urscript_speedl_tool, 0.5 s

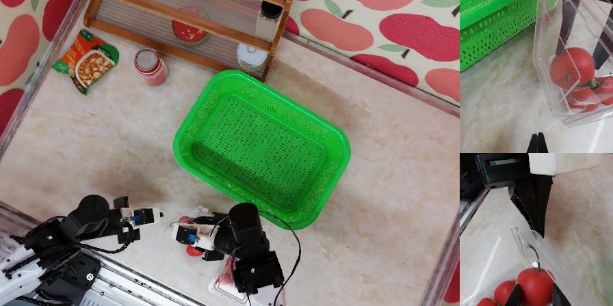R -93 866 -82, -80 56 21, 23 -3 97, 28. L -174 898 -58, 80 59 10, 16 -5 -99, 0. Camera 966, 0 100 10, 100 0 0

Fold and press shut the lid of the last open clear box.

speedl(in_tool([-0.043, -0.032, -0.035, -0.05, -0.55, 0.06]), a=5) # right
rq_move(255) # right
speedl(in_tool([-0.003, -0.001, 0.000, 0.00, -0.02, 0.00]), a=5) # left
rq_move(255) # left
